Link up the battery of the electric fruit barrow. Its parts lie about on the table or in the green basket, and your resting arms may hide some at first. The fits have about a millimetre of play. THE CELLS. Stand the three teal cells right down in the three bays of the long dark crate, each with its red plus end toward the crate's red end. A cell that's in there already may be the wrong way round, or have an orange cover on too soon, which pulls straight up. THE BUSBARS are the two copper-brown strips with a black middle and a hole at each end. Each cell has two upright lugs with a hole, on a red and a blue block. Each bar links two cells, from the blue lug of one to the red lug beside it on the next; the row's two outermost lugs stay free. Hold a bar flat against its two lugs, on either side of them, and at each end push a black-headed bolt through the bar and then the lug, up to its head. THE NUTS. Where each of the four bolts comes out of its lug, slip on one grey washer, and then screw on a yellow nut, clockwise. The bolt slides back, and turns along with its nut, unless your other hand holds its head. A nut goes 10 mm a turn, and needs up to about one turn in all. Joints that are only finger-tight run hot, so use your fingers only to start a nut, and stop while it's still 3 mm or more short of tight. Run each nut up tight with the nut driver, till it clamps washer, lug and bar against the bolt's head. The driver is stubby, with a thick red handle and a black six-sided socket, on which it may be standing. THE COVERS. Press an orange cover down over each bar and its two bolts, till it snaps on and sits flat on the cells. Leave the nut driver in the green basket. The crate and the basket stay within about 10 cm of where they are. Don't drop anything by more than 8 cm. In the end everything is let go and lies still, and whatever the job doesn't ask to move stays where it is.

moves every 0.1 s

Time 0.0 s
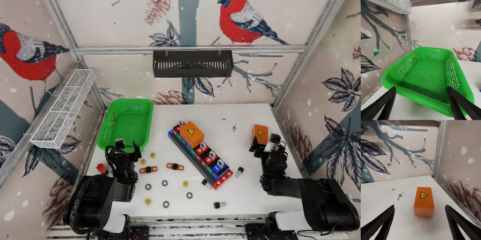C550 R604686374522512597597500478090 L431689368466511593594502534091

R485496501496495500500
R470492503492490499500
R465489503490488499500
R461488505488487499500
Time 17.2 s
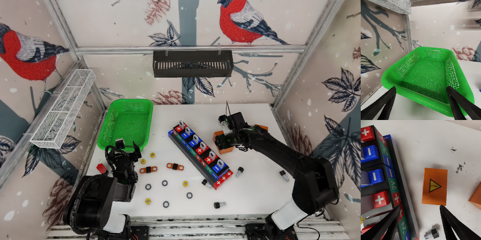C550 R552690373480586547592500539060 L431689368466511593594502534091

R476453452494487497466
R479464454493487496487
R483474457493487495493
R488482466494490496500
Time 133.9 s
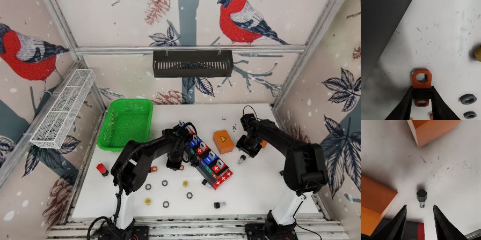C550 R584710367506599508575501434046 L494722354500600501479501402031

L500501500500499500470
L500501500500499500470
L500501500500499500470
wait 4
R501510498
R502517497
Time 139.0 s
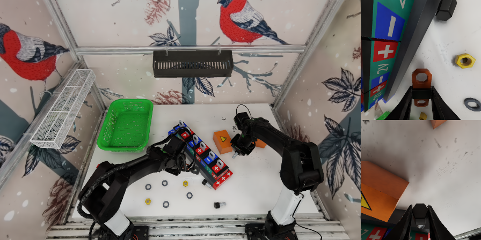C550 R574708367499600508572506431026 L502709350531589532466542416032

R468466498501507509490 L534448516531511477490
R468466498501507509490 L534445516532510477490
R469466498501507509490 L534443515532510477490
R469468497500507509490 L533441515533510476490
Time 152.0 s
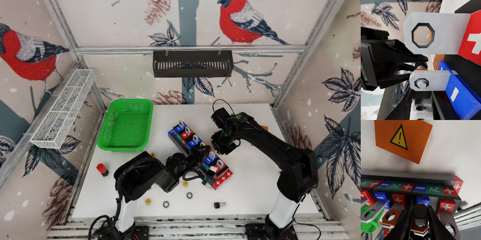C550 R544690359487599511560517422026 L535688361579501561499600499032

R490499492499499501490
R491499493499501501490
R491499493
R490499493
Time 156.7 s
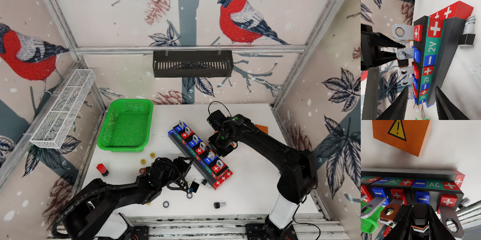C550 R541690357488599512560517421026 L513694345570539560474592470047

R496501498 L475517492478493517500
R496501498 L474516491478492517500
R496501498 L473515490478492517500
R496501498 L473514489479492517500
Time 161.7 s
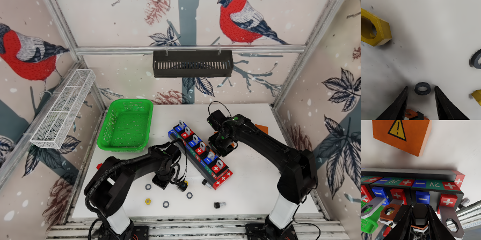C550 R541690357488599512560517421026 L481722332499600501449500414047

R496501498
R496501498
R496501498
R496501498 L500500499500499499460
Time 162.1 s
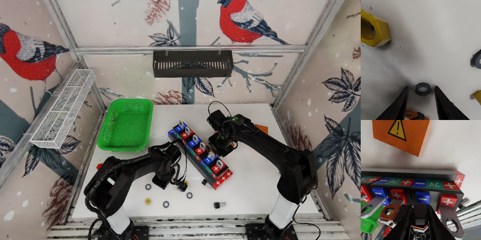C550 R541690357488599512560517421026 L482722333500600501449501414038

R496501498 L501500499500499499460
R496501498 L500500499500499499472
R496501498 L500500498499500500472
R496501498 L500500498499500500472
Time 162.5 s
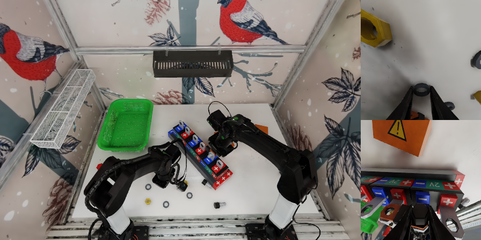C550 R541690357488599512560517421026 L482722333500600501449501414029

R496501498
R496501498
R496501498
R496501498
R496501498
R496501498
R496501498
R496501498
R496501498
R496501498 L501486498501499499490
R496501498 L503472497
R496501498 L511466502508496493490
R496501498 L520463510516492487490
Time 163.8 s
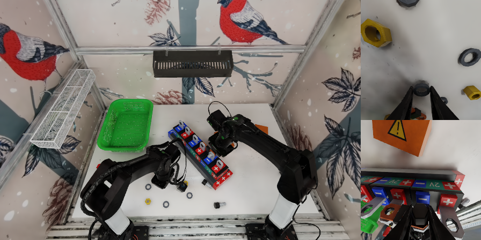C550 R541690357488599512560517421026 L482718331503600501450502413029

R496501498 L527468514520490483490
R496501498 L528475515520489481490
R496501498 L529479518519488480490
R496501498 L532478521520488478490
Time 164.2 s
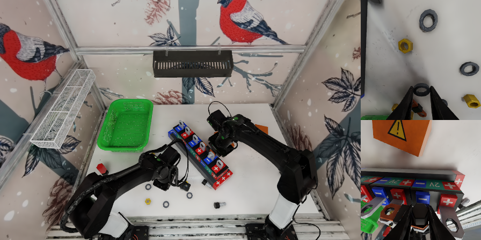C550 R541690357488599512560517421026 L488713330516597516459521411029

R496501498 L534474523521487475490
R496501498 L536472524521488474490
R496501498 L536469524520488472490
R496501498 L537467525520488471490
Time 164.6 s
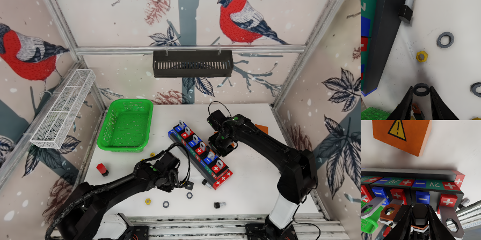C550 R541690357488599512560517421026 L494711332532590530473539412029

R496501498 L537465525519488469490
R496501498 L538463525518489468490
R496501498 L538460526518489467490
R496501498 L539457526518490466490
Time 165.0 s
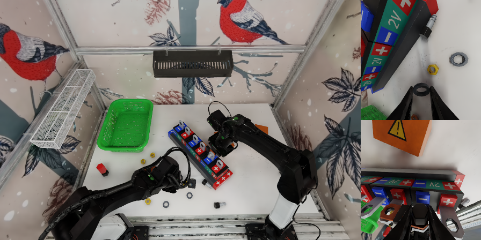C550 R541690357488599512560517421026 L501709334547578542491552415029

R496501498 L538455525517491465490
R496501498 L538452524517491464490
R496501498 L537451523516492463490
R496501498 L537452522515493463490
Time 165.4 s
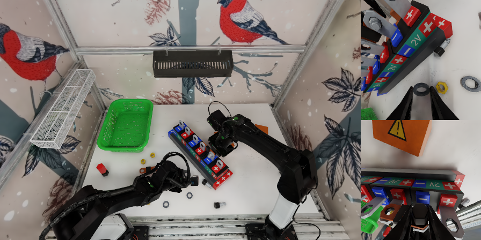C550 R541690357488599512560517421026 L509705337561560551510558419029

R496501498 L535452522514493462490
R496501498 L535448521514494461490
R496501498 L534445520514495460490
R496501498 L533442518514496459490
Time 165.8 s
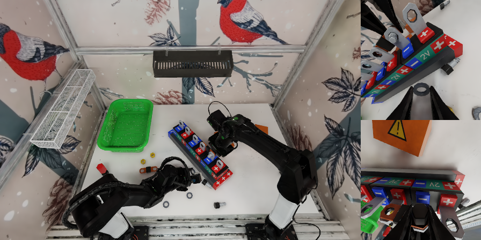C550 R541690357488599512560517421026 L517704340572542556527557422029

R496501498 L530440517514497459490
R496501498 L527440515513497461490
R496501498 L520442512513497467490
R496501498 L517446513512497474490
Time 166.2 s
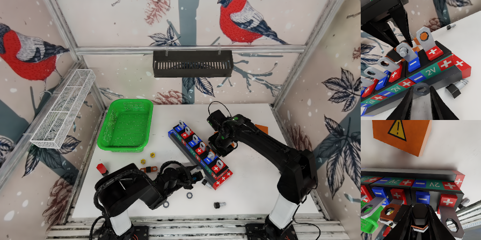C550 R541690357488599512560517421026 L523700342578523558540552425029

R496501498 L515450514511497479490
R496501498 L514456516509497484490
R496501498 L511463513508497487490
R496501498 L509468512507497489490
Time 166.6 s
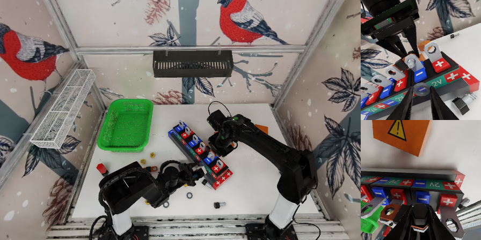C550 R541690357488599512560517421026 L526695344580515559544551427029

R496501498 L509472512506497490490
R496501498 L511473513506497490490
R496501498 L511472513506496490490
R496501498 L509473511506496491490
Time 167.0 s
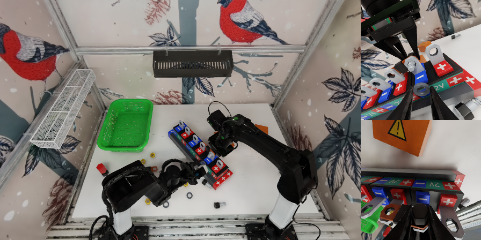C550 R541690357488599512560517421026 L528695345580514558545551427029

R496501498 L506473509506496491490
R496501498 L504475509505496491490
R496501498 L503475509505496491490
R496501498 L503475509505496491490
R496501498 L503475509505496492490
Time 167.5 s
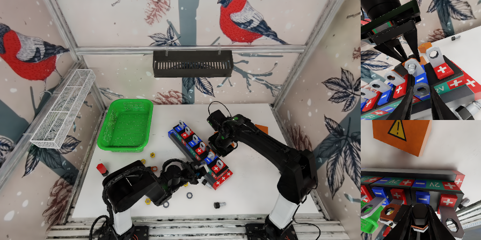C550 R541690357488599512560517421026 L529693346580512559546551427029

R496501498 L502477508505496492490
R496501498 L501482506504497494490
R496501498 L500489503503498496490
R496501498 L500494502
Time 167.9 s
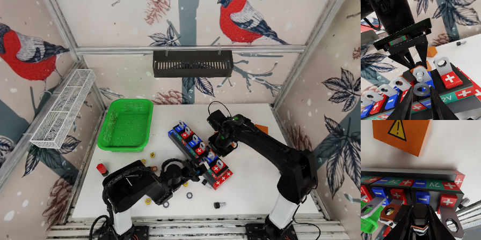C550 R541690357488599512560517421026 L530689347579505561551551431029

R496501498
R496501498
R496501498
R496501498 L500502500
R496501498 L500502500
R496501498 L500502500
R496501498
R496501498
R496501498
R496501498 L503500500500501500490
R496501498 L505499501500502500490
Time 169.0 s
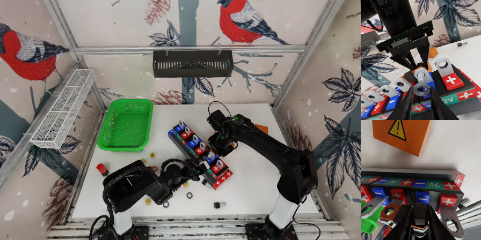C550 R541690357488599512560517421026 L530688348579504562552551431029

R496501498 L507498502
R496501498 L506499500
R496501498 L504502499
R496501498 L502505498
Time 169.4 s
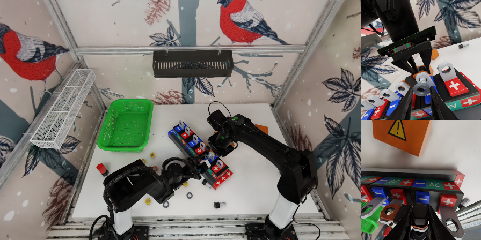C550 R541690357488599512560517421026 L531686349579502562552551432029

R496501498 L502506498
R496501498 L502505498
R496501498 L501504498
R496501498 L501503498
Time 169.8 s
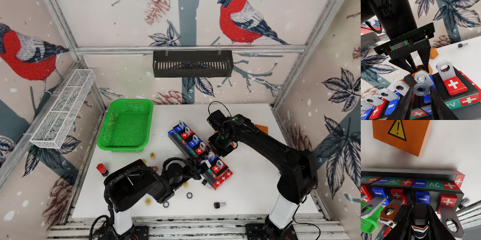C550 R541690357488599512560517421026 L531687349579503561551551431029

R496501498 L501501498
R496501498
R496501498
R496501498
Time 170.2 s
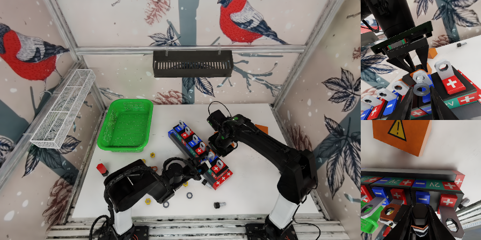C550 R541690357488599512560517421026 L532688348580504560550551430029

R496501498
R496501498
R496501498 L499498500
R496501498 L499498501
R496501498 L499498501
R496501498 L499498501
R496501498 L499498501
R496501498 L499498501
R496501498 L499498501
R496501498 L499498501
R496501498 L499498501
R496501498 L499498501
R496501498 L500498500
R496501498 L500498500
R496501498 L500498500
R496501498
R496501498
R496501498
R496501498
R496501498 L501500501
R496501498 L502499503
R496501498 L503499504
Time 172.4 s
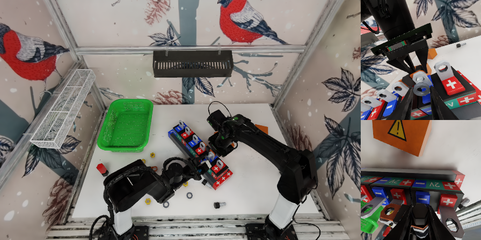C550 R541690357488599512560517421026 L532687348580504560550551430029

R496501498 L504500505
R496501498 L503501504
R496501498 L503504504
R496501498 L504505504503500503490
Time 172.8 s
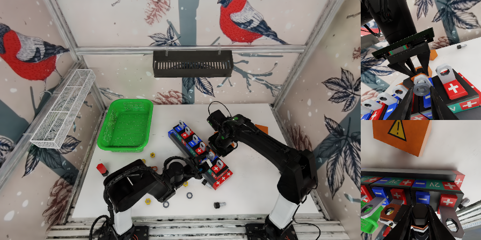C550 R541690357488599512560517421026 L533686349580503560550551430029

R496501498 L505505505507500506490
R496501497 L506505506500500501490
R496501497 L508504507492500495490
R495501497 L508504507498500499490
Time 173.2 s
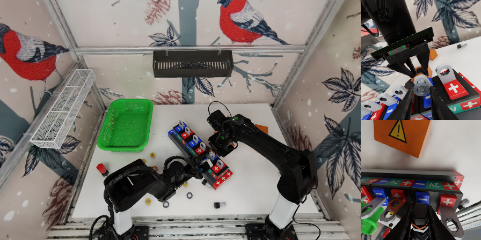C550 R542690357490599513560516421026 L533686349580503560550551430029

R494501497498499502490 L500500500
R493501496498499503490 L500500500500500500490
R493501496498499503490
R493501496498498503490
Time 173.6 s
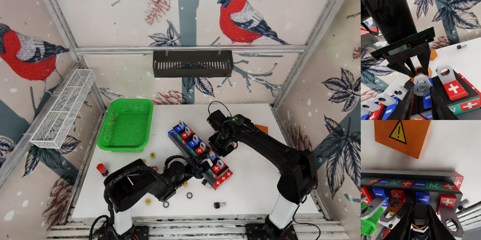C550 R542690357490599513560516421026 L534686349580504560550550430029

R493501496498498503490 L501501501
R493501496498499503490 L501501503
R493501496498499503490 L502502504503500502490
R493501496498499503490 L503503505507500505490
R493501496498498503490 L504502505503500502490
R493501496498498503490 L505502506498500499490
R493501496498499503490 L506502507494500495490
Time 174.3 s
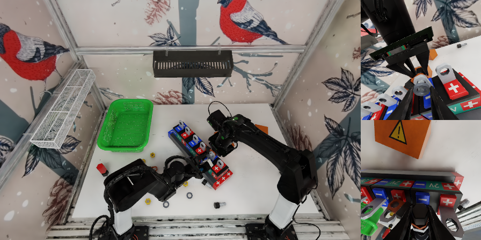C550 R542690357490599513560516421026 L534686349580504559549552430029

R493501496498499503490 L507502507491499493490
R493501495498499503490 L508502507496500497490
R492501495498498504490 L508502508502500501490
R492501495497498504490 L508502508507500505490
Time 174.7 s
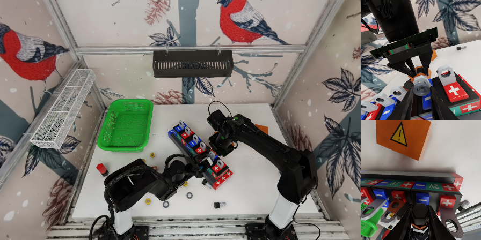C550 R542690358491599514560517421026 L534686350580504559551548428029

R491501494497498504490 L509502507510500507490
R490501493496498505490 L509502508505500503490
R490501493496498505490 L510501508500499499490
R489501493496498506490 L510501508498499497490
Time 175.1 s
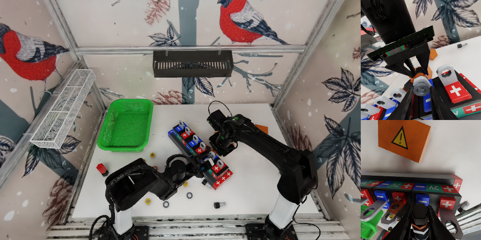C550 R543690358493599515560517421026 L535687350580504559549552430029

R488501492495498506490 L510501508
R488501491495498507490 L508501509
R487501491495498507490 L507501509
R486502490495497507490 L507501508
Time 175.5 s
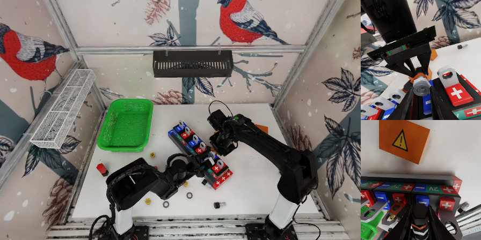C550 R544690359494599516559517421026 L535687351580504559550550429029

R486502490495497507490 L506501508
R486502490495497507490 L506501508
R486502490495497507490 L506501507
R486502490495497507490 L506501507
R485502490495497507490 L506501508
R486502490495497507490 L506501508
R486502490495497507490 L505502509
R485502490495497507490 L505502509504499502490
R485502490495497507490 L505502509508499504490
R485502490495497507490 L506502508504499502490
R485502490494497507490 L506502507499500498490
R485502489494497507490 L506502507494499495490
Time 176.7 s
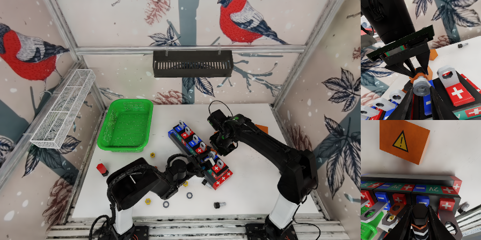C550 R544690359494598516559517421026 L536687351580504559549552430029

R485502489494497507490 L506502507491499493490
R485502489494497507490 L506502507496499497490
R485502489494497507490 L506502507502500501490
R485501489494497507490 L506502507507500505490
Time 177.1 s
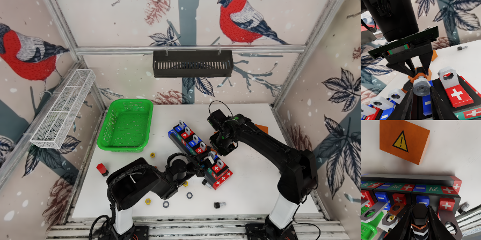C550 R544690359494598516559517421026 L535687351580504559551548428029

R485502489494497507490 L507502507510500507490
R485502489494497507490 L507502507505500503490
R485502489494497507490 L507502507499499499490
R485502489494497507490 L507502507498499497490
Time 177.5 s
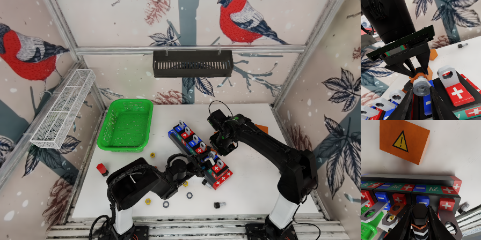C550 R544690359494598516559517421026 L536687351580504559549552430029

R485502489494497507490 L507502507498499498490
R485502489494497507490 L506502507
R485502489494497507490 L506502507
R485502489494497507490 L506502508
R485502489494497507490 L506502508
R485502489494497507490 L506502508
R485502489494497507490 L506502507
R485502489494497507490 L506502507
R485502489494497507490 L506502507
R485502489494497507490 L504502506
R485502489494497507490 L501502505
R485502489494497507490 L501501505
R485502489494497507490 L502501504
R485502489494497507490 L504501502
R485502489494497507490 L505502501
R485502489494497507490 L504504501
R485502489494497507490 L503505503
R485502489494497507490 L502506504
R485502489494497507490 L500507506
R485502489494497507490 L500506507
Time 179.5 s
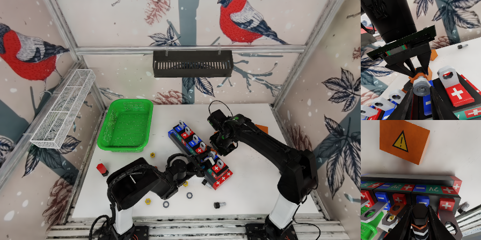C550 R544690359494598516559517421026 L536687351580504559550550429029

R485502489494497507490 L500505508
R485502489494497507490 L501504506
R485502489494497507490 L501502506
R485502489494497507490 L502503504
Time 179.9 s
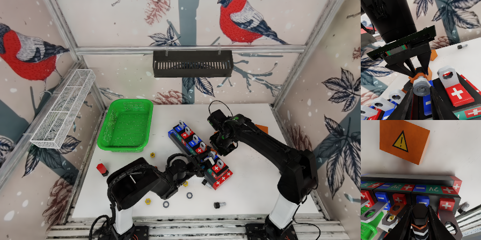C550 R544690359494598516559517421026 L536687351581504559549550429029

R485502489494497507490 L504503503
R485502489494497507490 L504503503
R485502489494497507490 L503503503
R485502489494497507490 L502503505
R485502489494497507490 L502503505
R485502489494497507490 L502503505
R485502489494497507490 L502503504
R485502489494497507490 L502503504
R485502489494497507490 L502503505
R485502489494497507490 L502503505
R485502489494497507490 L503503505
R485502489494497507490 L503503505503499502490
R485502489494497507490 L503503505507499505490
R485502489494497507490 L503503505503499502490
R485502489494497507490 L503503506498499498490
R485502489494497507490 L504503506494498495490
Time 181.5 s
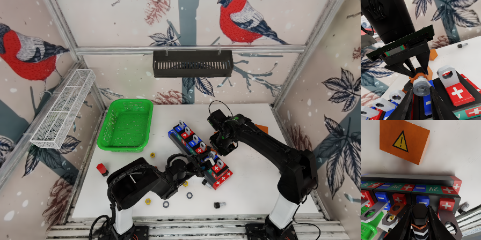C550 R544690359494598516559517421026 L536687351581504559549552430029

R485502489494497507490 L504503506491498493490
R485502489494497507490 L505503506496499497490
R485502490494497507490 L505503506502499501490
R485502490494497507490 L505503507507499505490
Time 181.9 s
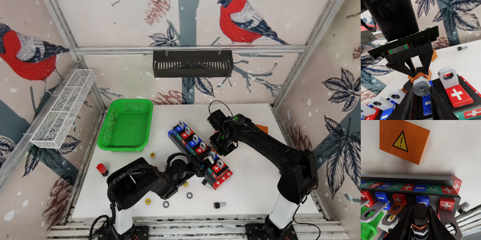C550 R544690359494598516559517421026 L535687351581504559551548428029

R485502489494497507490 L505503507510499507490
R485502489494497507490 L505503507505499503490
R485502489494497507490 L505502507499499499490
R485502490494497507490 L506502507498499498490
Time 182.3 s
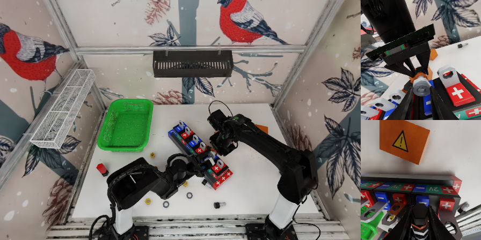C550 R544690359494599516559517421026 L536687351581504559549552430029

R485502490494497507490 L506502507498499498490
R485501490495497507490 L506502507
R485502490495497507490 L506502507
R485502490495497507490 L506502507
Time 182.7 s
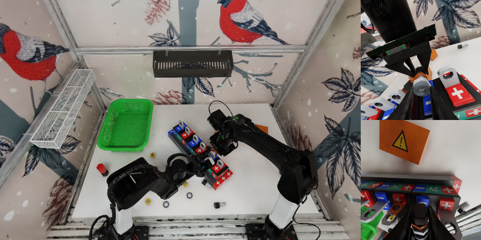C550 R544690359494599516559517421026 L536687351581504559549550429029

R485502490495497507490 L506502507
R485502490495497507490 L506502507
R485502490495497507490 L506502507
R485502490495497507490 L506502507
R485502490495497507490 L506502507
R485502490495497507490 L502502503
R485502490495497507490 L497502500
R485502490495497507490 L494503497
R485502490494497507490 L491503495500498499490
R487502491495498507490 L490502494
R493502496497499504490 L492498496
